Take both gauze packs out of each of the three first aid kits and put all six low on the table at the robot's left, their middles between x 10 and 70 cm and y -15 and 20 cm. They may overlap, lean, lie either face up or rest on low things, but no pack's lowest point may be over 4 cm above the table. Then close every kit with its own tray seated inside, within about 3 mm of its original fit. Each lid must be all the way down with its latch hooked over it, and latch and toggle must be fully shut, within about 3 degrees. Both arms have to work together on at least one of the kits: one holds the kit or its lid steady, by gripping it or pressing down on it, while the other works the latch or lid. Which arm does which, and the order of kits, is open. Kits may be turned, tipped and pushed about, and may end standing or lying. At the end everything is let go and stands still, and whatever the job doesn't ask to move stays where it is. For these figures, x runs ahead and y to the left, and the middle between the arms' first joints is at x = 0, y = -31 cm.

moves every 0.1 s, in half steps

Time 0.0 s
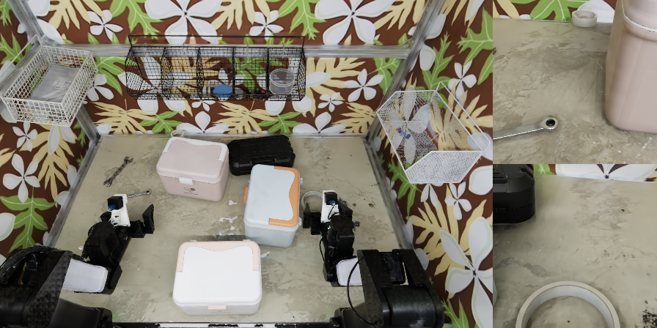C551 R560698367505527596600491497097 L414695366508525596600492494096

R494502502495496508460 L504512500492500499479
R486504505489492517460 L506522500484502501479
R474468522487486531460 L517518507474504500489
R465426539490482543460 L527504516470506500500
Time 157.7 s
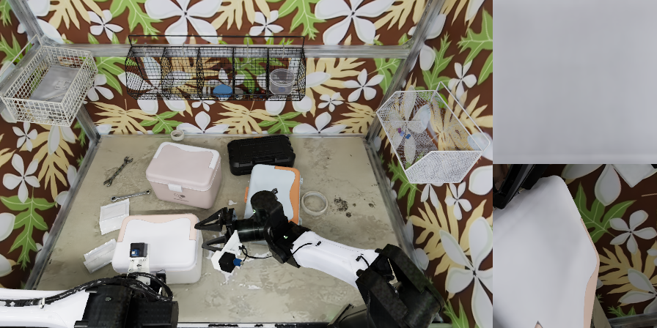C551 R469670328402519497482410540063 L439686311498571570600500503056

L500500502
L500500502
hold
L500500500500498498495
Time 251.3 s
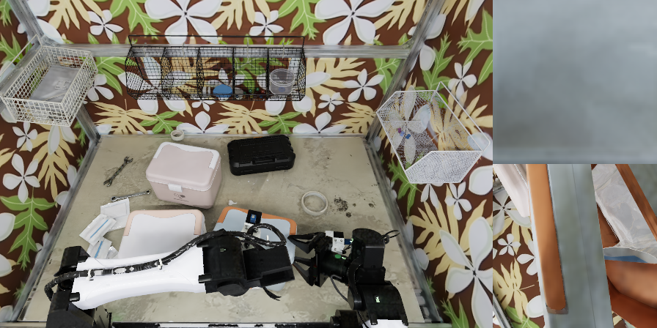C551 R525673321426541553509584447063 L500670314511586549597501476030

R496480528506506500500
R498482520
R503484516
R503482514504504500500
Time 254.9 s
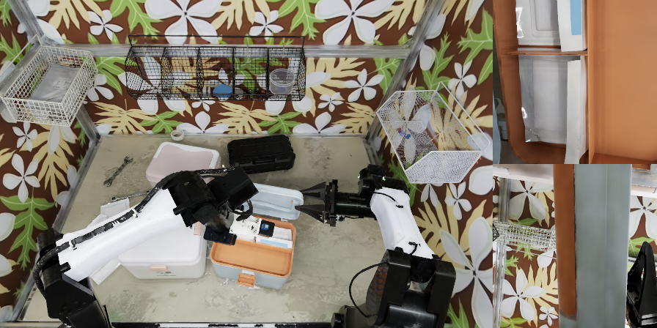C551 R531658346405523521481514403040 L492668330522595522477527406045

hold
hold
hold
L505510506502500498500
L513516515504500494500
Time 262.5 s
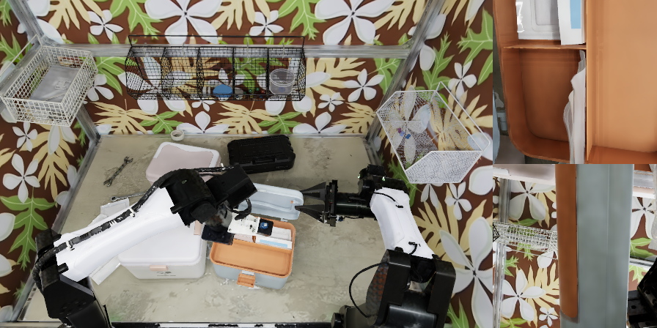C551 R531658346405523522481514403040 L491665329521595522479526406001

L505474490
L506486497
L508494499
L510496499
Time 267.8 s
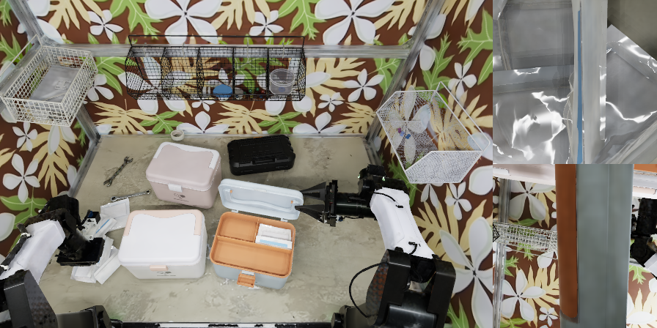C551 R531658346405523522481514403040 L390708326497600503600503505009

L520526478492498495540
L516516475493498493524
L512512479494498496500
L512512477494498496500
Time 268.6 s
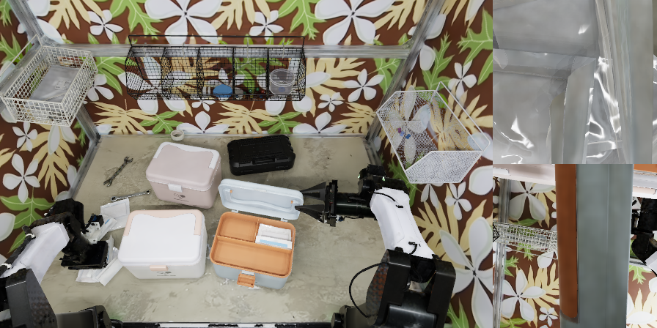C551 R531658346405523522481514403040 L392711323499600500600501506041

L507500491
L502494500
L500494504
L498496504
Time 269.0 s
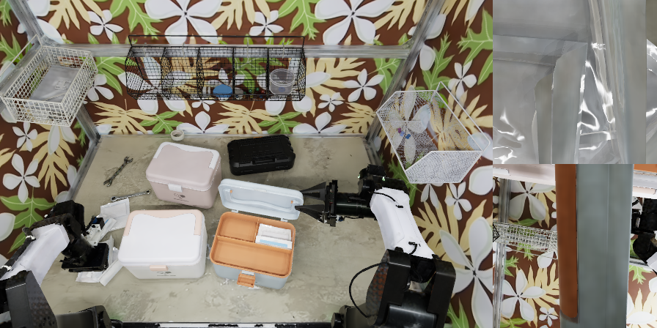C551 R531658346405523522481514403040 L392711322500600499600500506041

L498498504
L498498504
L498498504
L498498504
L498498504
L498498504
L498498504
L503480490494500498500
L508462479488500497500
L510420475488502495500
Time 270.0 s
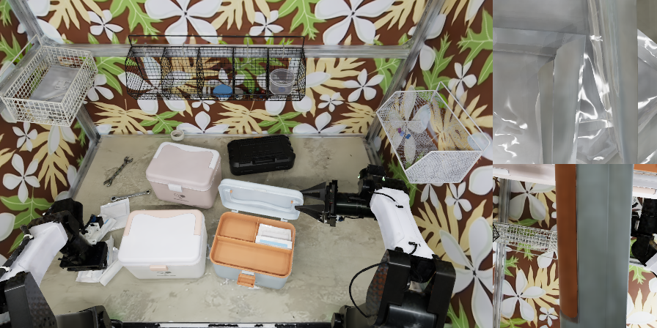C551 R531658346405523522481514403040 L392707322500600498600500506041

L510388471488502495500
L518366477493508493506
L528362482495514494506
L565378489499536488500
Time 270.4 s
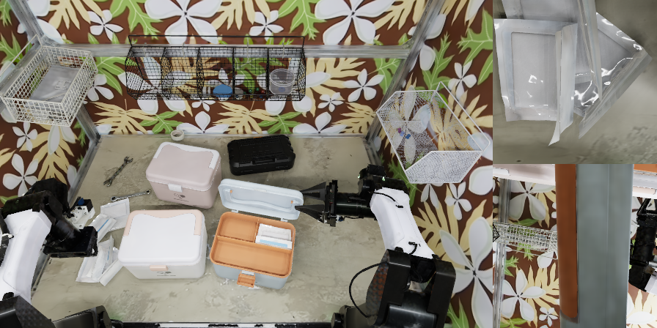C551 R531658346405523522481514403040 L394685324500600502600500502047

L596392498503558484500
L636420503506580478500
L658440507506592474500
L672468506502598474500
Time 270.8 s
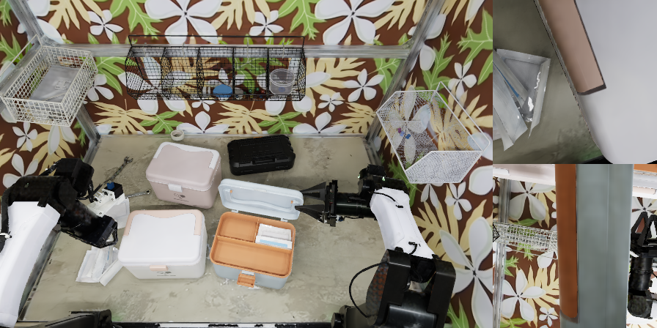C551 R531658346405523522481514403040 L416671327511599507591493459047

L676488508498598478500
L678502510497596484500
L679504515503594488500
L681498519515588489500
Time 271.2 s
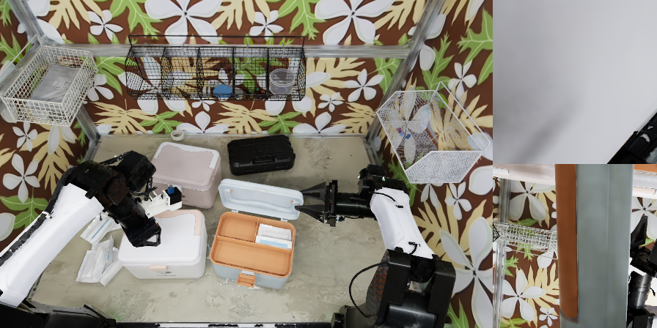C551 R531658346405523522481514403040 L446670327519598496556486418047

L683492521523582488500
L687490521529576484500
L689490523535570485500
L687496521539562485500
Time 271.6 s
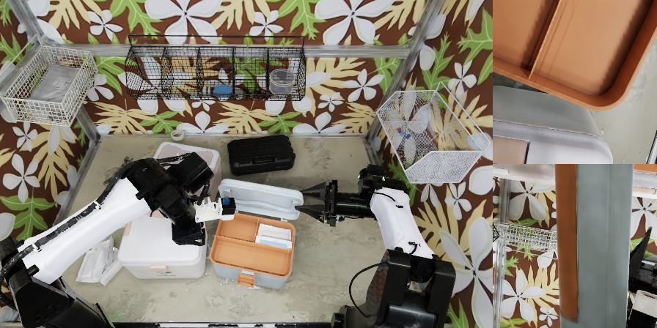C551 R531658346405523522481514403040 L476668326525597499517495402047

L687500521543556485500
L679502521545550486500
L675500520547544486500
L647500518543534487500
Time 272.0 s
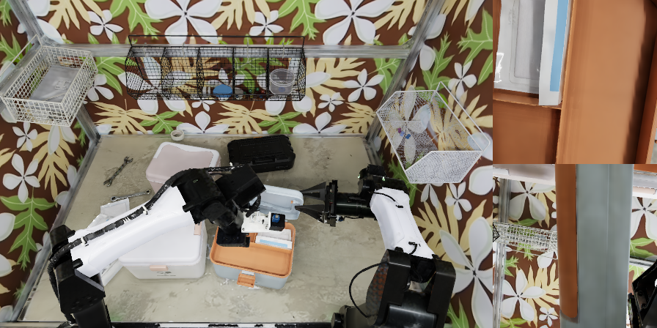C551 R531658346405523522481514403040 L503668325533594509489513402047

L623500514537526489500
L581502515525516494500
L553504514516508495500
L529506516510504497500
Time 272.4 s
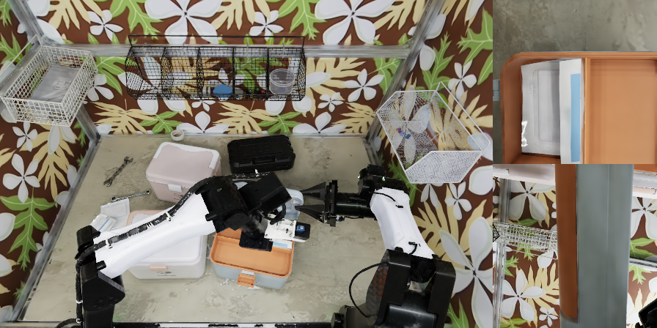C551 R531658346405523522481514403040 L515667325537592515481524405047

L519508514508502499500
L517508511506502498500
L517508511506502498500
L517508511506502498500
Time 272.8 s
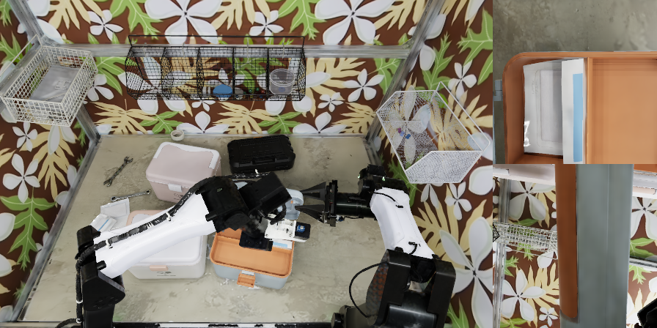C551 R531658346405523522481514403040 L515667326537592516481524405047

L517508511506502498500
L515508509
L512506505
L508502503
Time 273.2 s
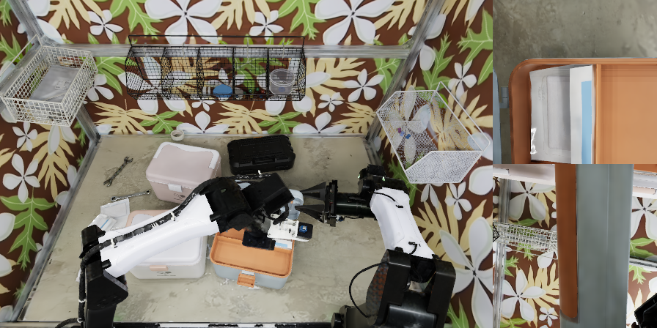C551 R531658346405523522481514403040 L517668327537591518480526406047

hold
hold
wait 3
L506508504500500498500
L513514509502500494500
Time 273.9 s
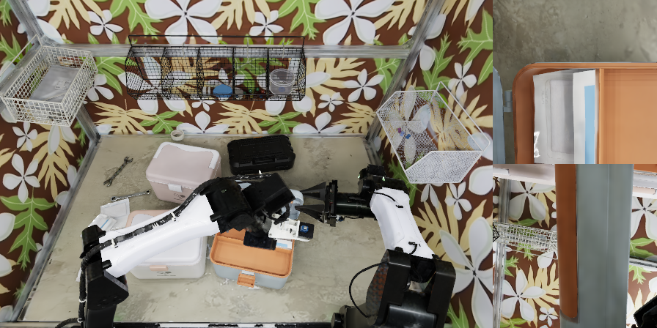C551 R531658346405523522481514403040 L518668327539590519480528406047

L515538517502500494500
L510566521
L502576522
L502568520
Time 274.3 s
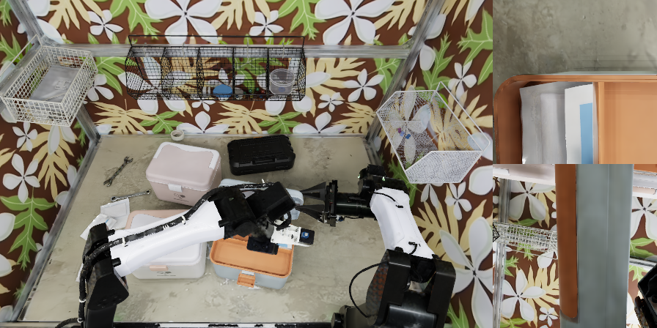C551 R531658346405523522481514403040 L519678328538591518479528406047

L500552520500498496500
L501542516
L499538510
L495546508
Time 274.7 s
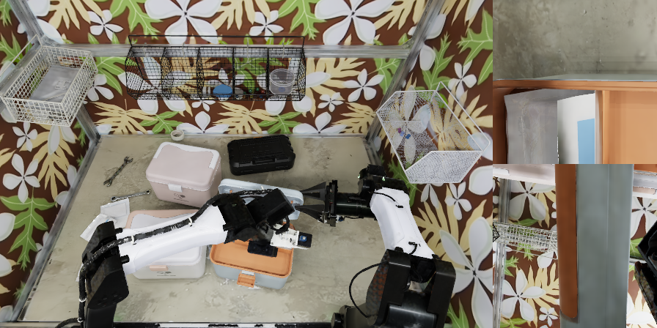C551 R531658346405523522481514403040 L520686330538590519479528406047

L492542505498498500500
L490532505498498502500
L490514501
L484512497
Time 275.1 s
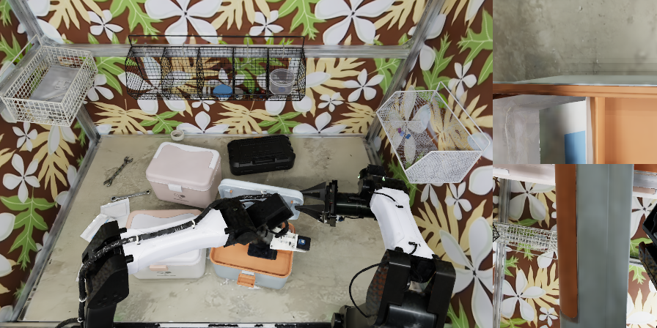C551 R531658346405523522481514403040 L520689330539590519479528406047

L481508488496498504500
L479498482
L480488476
L476482474
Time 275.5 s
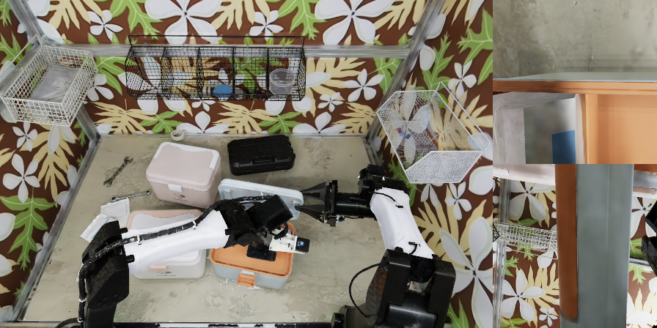C551 R531658346405523522481514403040 L519691329537591518479527406047

L477476468
L477468466
L476468472
L476474478
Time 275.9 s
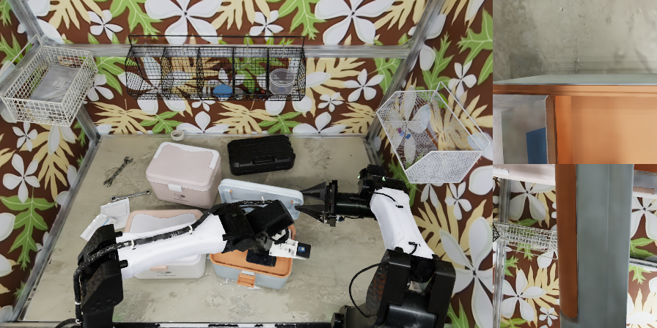C551 R531658346405523522481514403040 L519688325538591518478528406047

L477482488
L478486494
L481486507498496502500
L484484519
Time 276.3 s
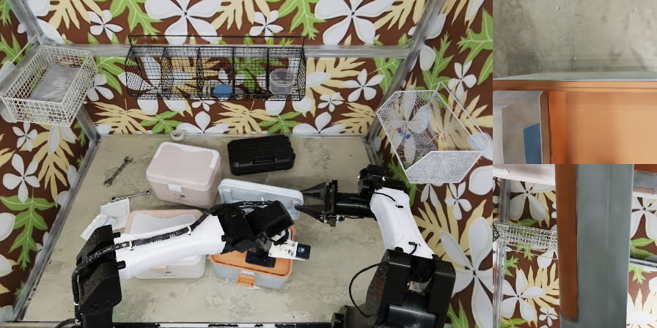C551 R531658346405523522481514403040 L518688324537591518478527406047

L490482525
L496482530
L492494523498498502495
L489506513496498504495
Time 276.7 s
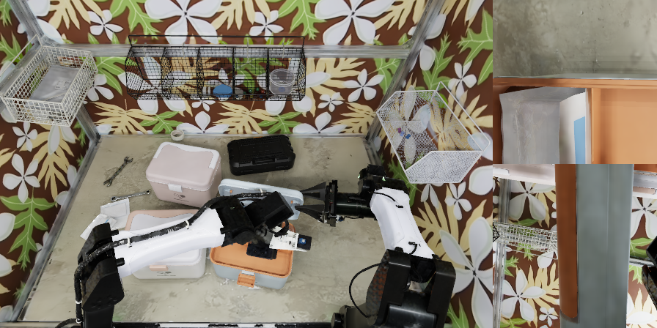C551 R531658346405523522481514403040 L519684328539590520480529406044

L488510503496500504492
L490508501496500504492
L490506501496500504492
L490506501
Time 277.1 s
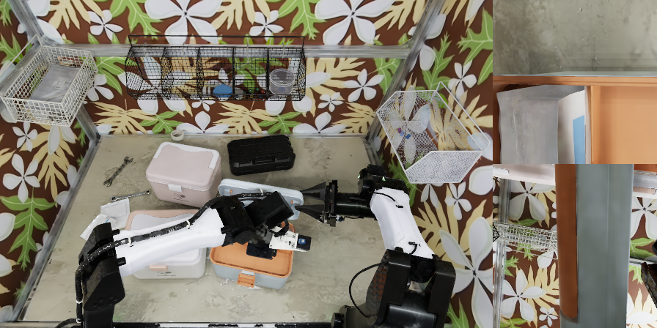C551 R531658346405523522481514403040 L519685328538590520479529407033

L490506501496498502492
L492504501496498502492
L494502500496500500492
L496502498496500500492
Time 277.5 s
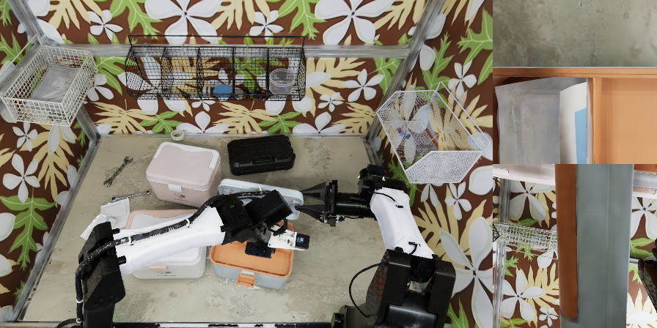C551 R531658346405523522481514403040 L518685329538591518480528406022

L498502496498500500492
L498502498500500500492
L498502498500500502493
L498502498500500502494
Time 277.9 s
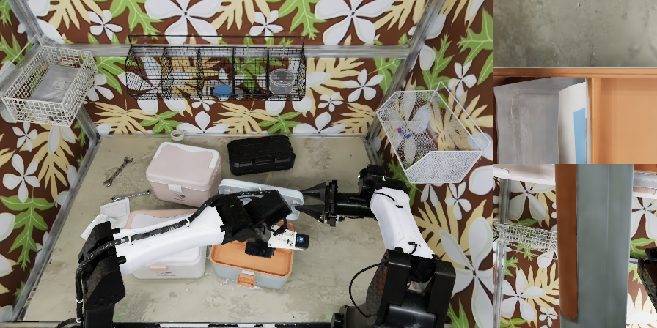C551 R531658346405523522481514403040 L518685329538591518480527406010

L498502498500500500495
L500500498500500500495
L500500498500500500495
hold
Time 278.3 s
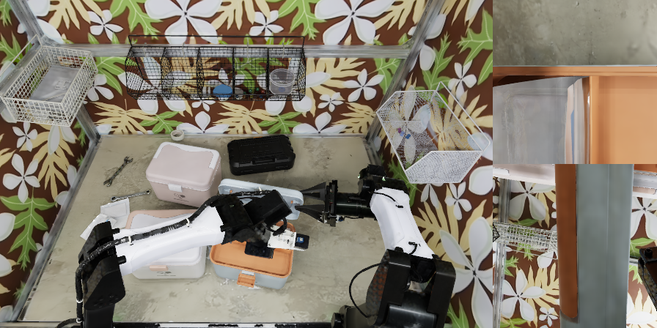C551 R531658346405523522481514403040 L518685329537591518480527406001

hold
hold
hold
L498500500500500500506
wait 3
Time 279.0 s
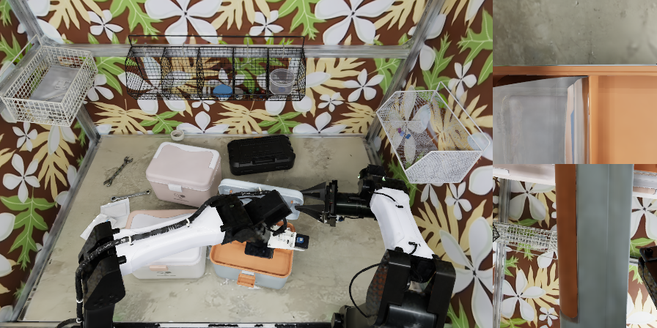C551 R531658346405523522481514403040 L518685329537591518480527406001

hold
hold
hold
hold
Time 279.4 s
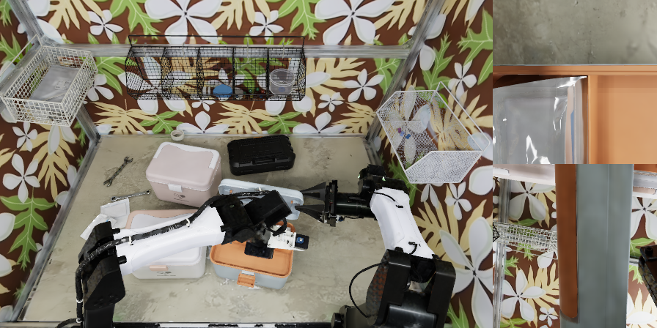C551 R531658346405523522481514403040 L518686329537591518480527406001

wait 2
L496492498500500502500
L492488495498500504500
L487470493498500506500
L483454491497498508500
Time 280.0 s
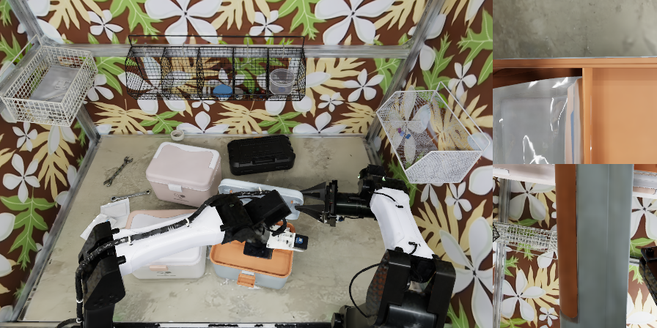C551 R531658346405523522481514403040 L517685328535592517479525406001

L485430485
L484416481
L486408473
L489402465500498502500
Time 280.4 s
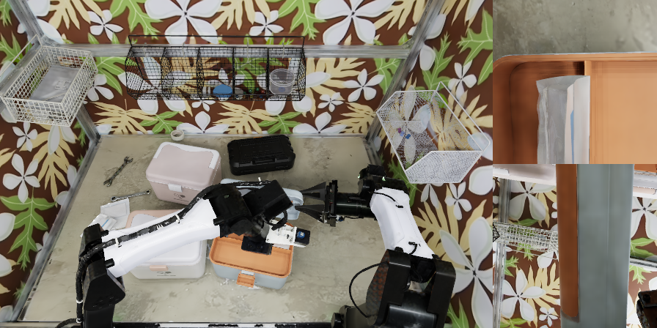C551 R531658346405523522481514403040 L516672326536592516478525406001

L496418474502498498500
L501448484502496498500
L497484494
L498494500
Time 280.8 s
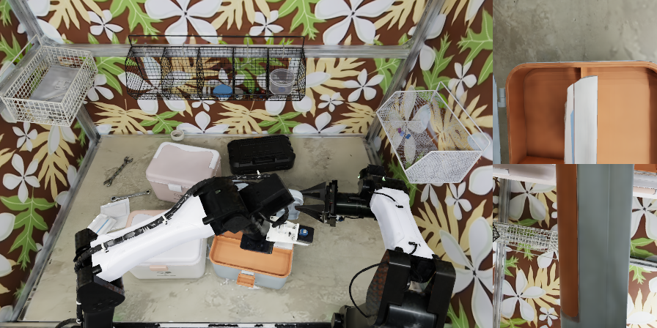C551 R531658346405523522481514403040 L516663323538591517478526406001

L502498502
L506498504
L508496505
L508498505
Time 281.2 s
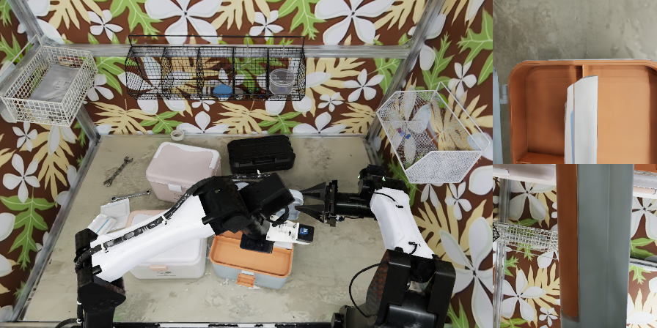C551 R531658346405523522481514403040 L516662323538591518480527406001

L506504502
L502506500
hold
hold
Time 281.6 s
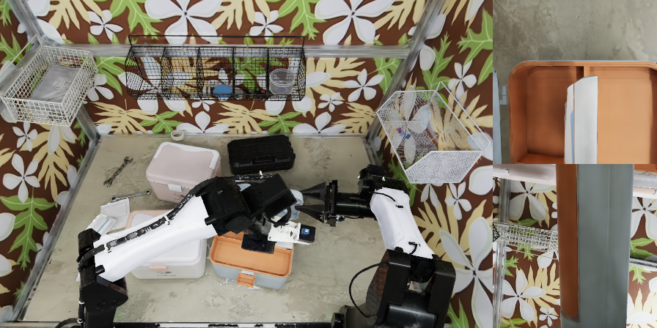C551 R531658346405523522481514403040 L516663323537591518480527406001

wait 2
L492490499500502502500
L482484499500504504500
L461464513502506502500
L444452528504506502500
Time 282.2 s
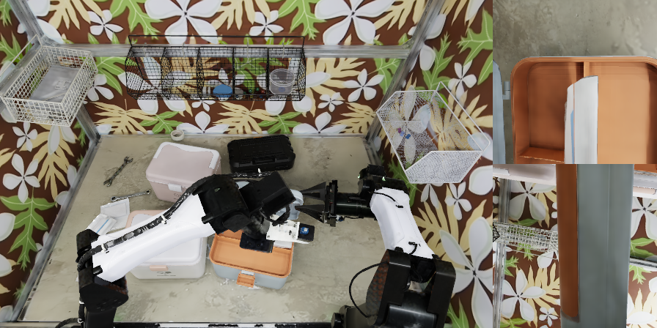C551 R531658346405523522481514403040 L514661323536592518479527406001

L408440551508504501500
L380424572512502495500
L349420580517496493500
L337426577519492493500
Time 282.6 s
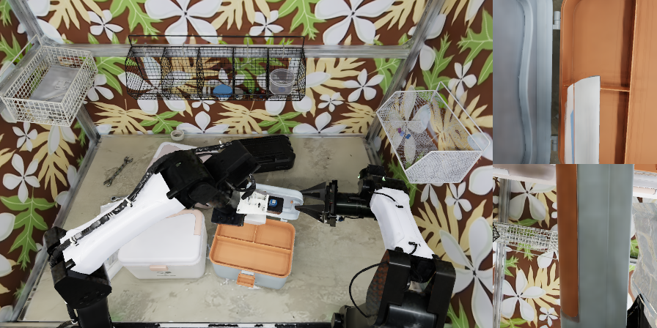C551 R531658346405523522481514403040 L496651337535590526486532407001

L336444573520486496500
L341460575520480498500
L345478582520474500500
L348484588522468502500
